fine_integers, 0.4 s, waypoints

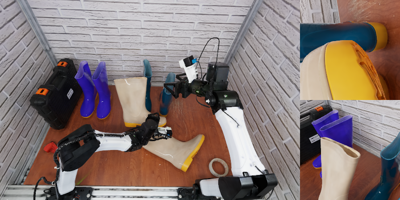R 366 -155 421, 60 74 -31, 74 -66 -14, 89. L 359 -100 129, 85 -38 -37, -35 14 -93, 71. Camera -111 -42 868, 64 -3 -77, 0 -100 4
36592,-15524,42060,-20088,-7803,-13631,8909,35877,-10017,12868,-12137,18304,-12518,7125

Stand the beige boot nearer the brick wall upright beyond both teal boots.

36639,-15527,42122,-20093,-7797,-13635,8978,35675,-11242,18463,-11240,17763,-14386,3078
